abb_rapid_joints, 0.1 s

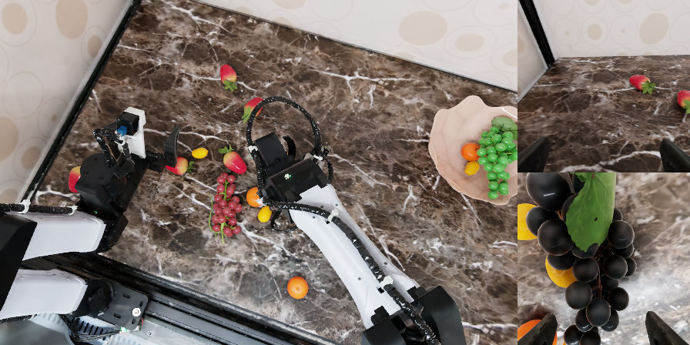R joints 47 126 97 -56 11 61, 323 -7 40, 19 -6 -98, -26 -97 1, 78. L joints 1 93 11 68 -4 3, 363 317 106, 97 7 -23, 6 -100 -7, 94. Camera 156 14 748, 27 9 -96, 33 -94 0
T_ROB_R: MoveAbsJ [47.2,125.6,97.0,-56.5,10.8,61.4], vmax, fine, tool0;
T_ROB_R: g_MoveTo 78.5;
T_ROB_L: MoveAbsJ [1.4,92.6,11.2,67.9,-3.7,3.2], vmax, fine, tool0;
T_ROB_L: g_MoveTo 93.8;

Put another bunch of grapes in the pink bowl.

T_ROB_R: MoveAbsJ [47.0,126.6,94.3,-50.8,11.0,59.1], vmax, fine, tool0;
T_ROB_R: g_MoveTo 72.0;
